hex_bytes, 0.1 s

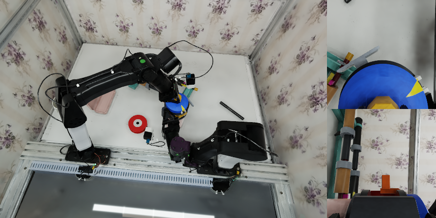R 27 684 358, -24 0 97, 0 -100 0, 76. L 70 611 404, 56 83 -1, 3 -4 -100, 30. Camera 839, 2 87 50, 100 -2 0

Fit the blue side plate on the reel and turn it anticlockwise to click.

80880081080080080016E800800800800800800C9A
